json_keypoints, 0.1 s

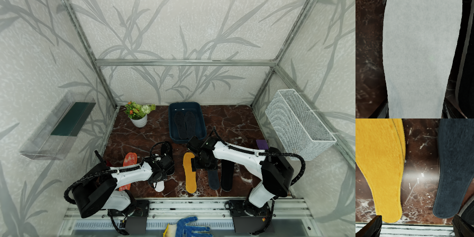R 177 -80 85, -2 0 -100, 5 -100 0, 86. L 157 174 14, 21 6 -98, 29 -96 0, 58. Camera -119 57 878, 64 0 -77, 0 -100 0
{"right": {"points": [179.6, -79.7, 204.8, 174.3, -26.6, 85.0, 179.5, -132.4, 84.7]}, "left": {"points": [132.2, 166.6, 131.0, 168.6, 137.2, 13.9, 146.1, 211.5, 14.0]}}

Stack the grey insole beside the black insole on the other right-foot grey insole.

{"right": {"points": [160.4, -101.2, 204.6, 182.0, -46.6, 87.3, 185.3, -152.3, 86.4]}, "left": {"points": [132.8, 165.2, 139.5, 165.8, 141.7, 22.2, 147.9, 202.6, 22.2]}}
